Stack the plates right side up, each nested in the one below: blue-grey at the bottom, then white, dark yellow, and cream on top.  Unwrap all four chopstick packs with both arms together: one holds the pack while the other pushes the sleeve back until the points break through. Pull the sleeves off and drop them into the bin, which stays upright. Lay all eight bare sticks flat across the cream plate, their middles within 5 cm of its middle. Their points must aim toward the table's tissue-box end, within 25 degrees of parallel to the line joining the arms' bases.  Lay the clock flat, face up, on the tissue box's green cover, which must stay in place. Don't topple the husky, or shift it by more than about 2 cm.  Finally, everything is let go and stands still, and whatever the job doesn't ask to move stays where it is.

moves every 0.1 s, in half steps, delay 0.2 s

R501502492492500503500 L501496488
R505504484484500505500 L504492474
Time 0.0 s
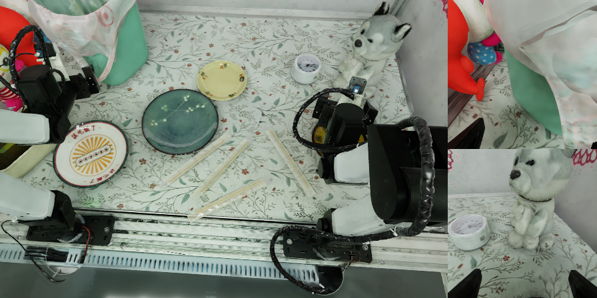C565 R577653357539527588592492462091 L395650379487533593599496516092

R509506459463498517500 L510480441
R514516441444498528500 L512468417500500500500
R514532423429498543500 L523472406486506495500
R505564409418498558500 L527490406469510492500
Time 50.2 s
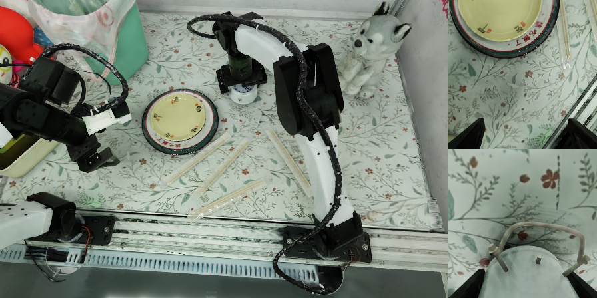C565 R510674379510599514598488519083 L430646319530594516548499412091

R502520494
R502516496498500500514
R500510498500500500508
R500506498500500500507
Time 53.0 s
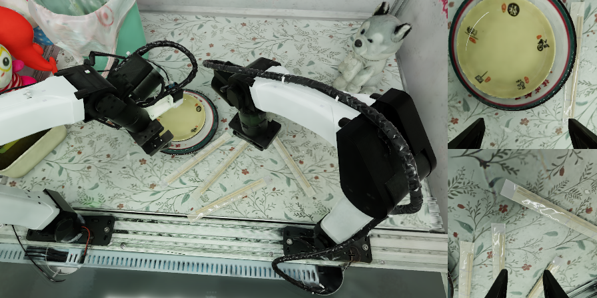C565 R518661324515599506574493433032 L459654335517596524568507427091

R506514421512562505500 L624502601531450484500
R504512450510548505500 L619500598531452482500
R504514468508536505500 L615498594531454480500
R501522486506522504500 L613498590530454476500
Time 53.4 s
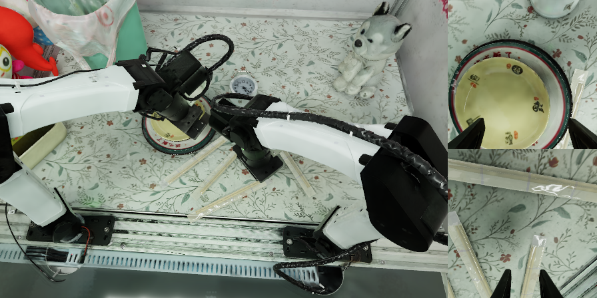C565 R519665309516598506553497415028 L478657348514592537582511443091

R499530492504512504500 L615500590530454474500
R498528498504506504500 L604500581528460474500
R498524498 L594500573526464476500
R498512498 L570498559522470478500
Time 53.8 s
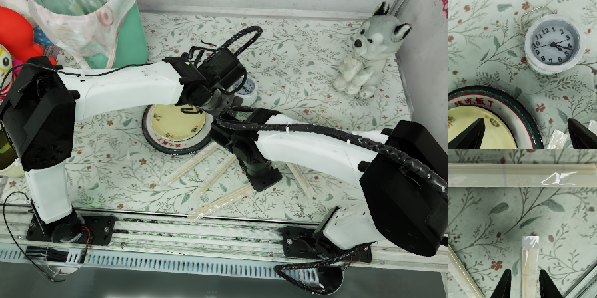C565 R520670308516599507544499410028 L496660361515585550592507461091

L560496552521474482500
R502498496 L541502543515482487500
R504498494 L529510538513486491500
R506498494 L518514531510492495500
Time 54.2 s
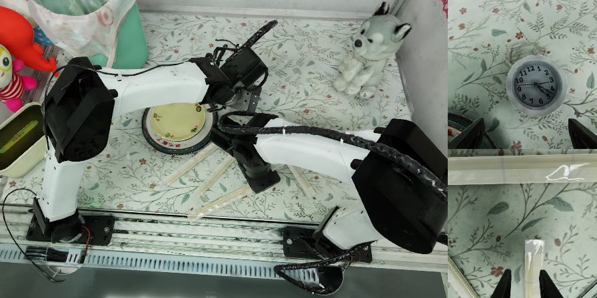C565 R519672308514599508544501410028 L506661368516581557596501472091

R506496494 L514516527508494497500
R506496496 L514506521508496497500
R506496496 L511498519508496497500
R506496496 L509494517508496497500
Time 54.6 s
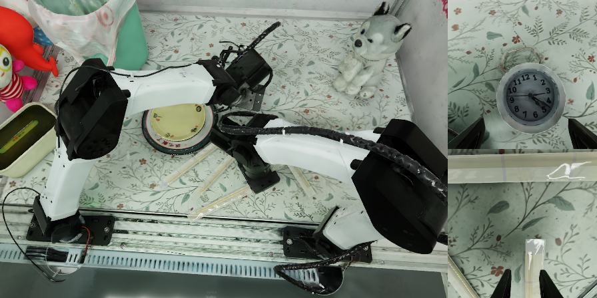C565 R519672308514599508544501410028 L507665369516580558596501473091

R504496496 L509494517508496497500
R502496498 L507498516508496499500
L505498516508496499500
L505498512506496500500
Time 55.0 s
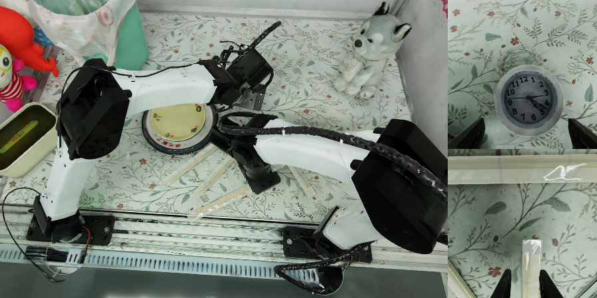C565 R519672307515599507544500410028 L508664370516580558596500473091

L503498508
L502498504
L500498502
hold
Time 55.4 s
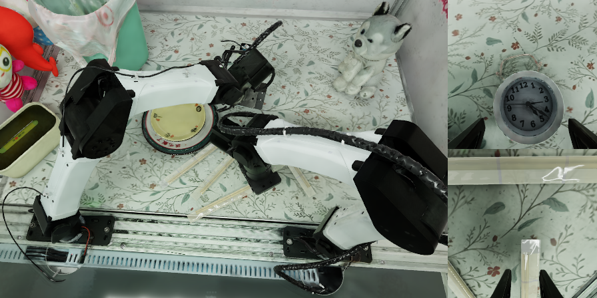C565 R519672307515599507544500410028 L509664372515578561597501475091

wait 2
L502498500
L502496502
L504492504
L502494504
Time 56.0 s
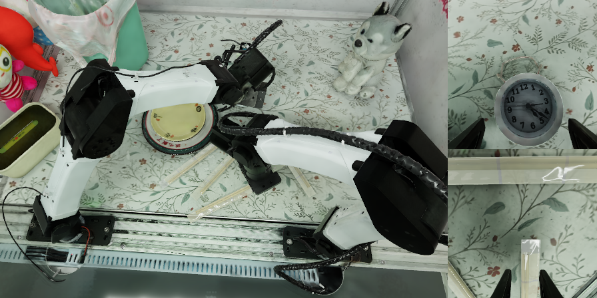C565 R519672307515599507544500410028 L509663372516577561597500475091

L501506508
L497520510
L495534514
L493542521
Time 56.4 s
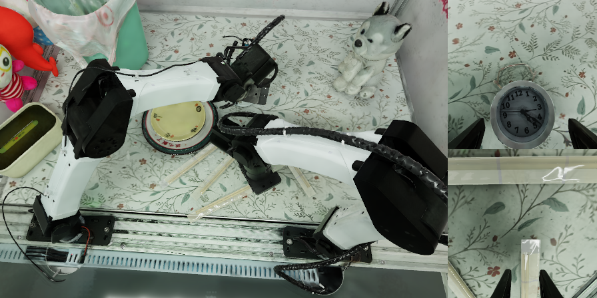C565 R519672307515599507544500410028 L511662374517577562597499475091

L498540524
L504534524
L507522518
L507514514
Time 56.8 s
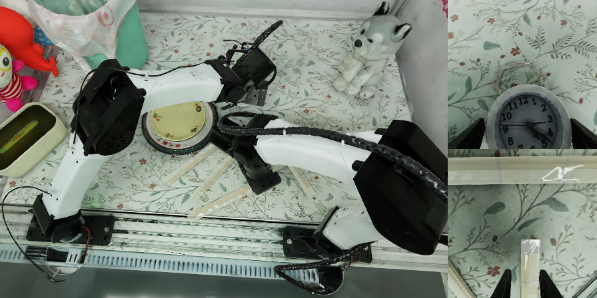C565 R519672307515599507544500410028 L510669377514578561597501477091

L507504508
L504500504
L504500502
hold
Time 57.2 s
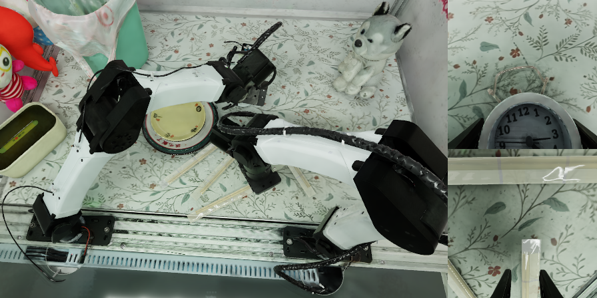C565 R519672307515599508544500410028 L510671379514578562597501477091

hold
hold
L502502500498504500479
L502502500500504500479
L500502500500502500488
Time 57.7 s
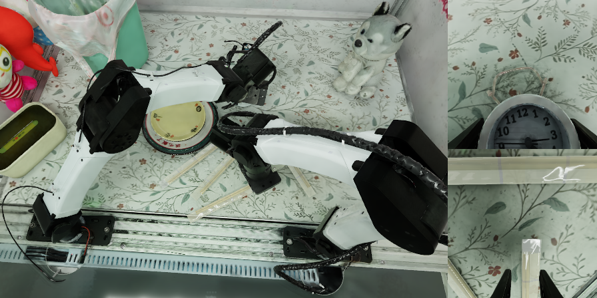C565 R519672307515599508544500410028 L511671379515578561597501476082

L500502500500500500489
L500502500500500500489
L500496500
L500490500
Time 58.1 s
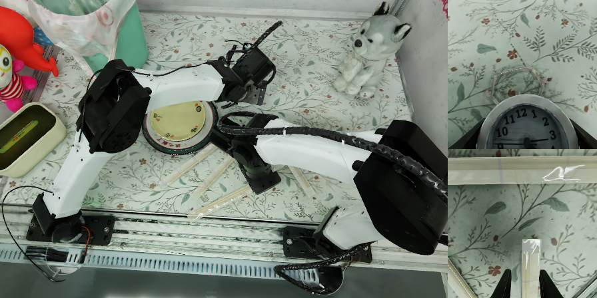C565 R519672307515599508544500410028 L511671379515578561597501475082

L500472500
L500454500
L500426500
L498404500
L494408498
L492416497
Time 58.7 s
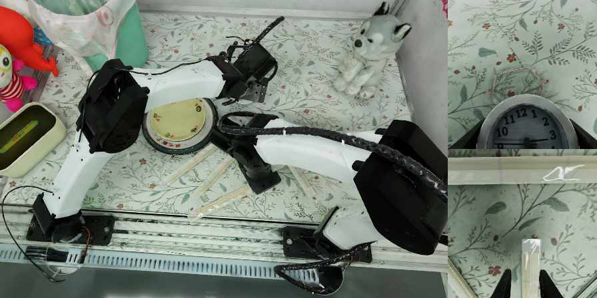C565 R519672307515599508544500410028 L512666379515578560597501475082

L487436493
L489444493
L492448495
L496446498504498496490
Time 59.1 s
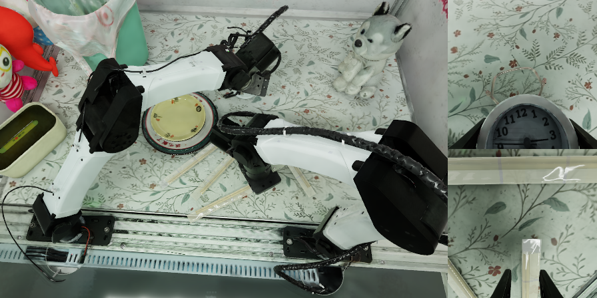C565 R519672307515599508544500410028 L511662379514579559597502475082

L498444500506498494490
L500442500506498494490
L500446500506498494490
L500456502506500494490
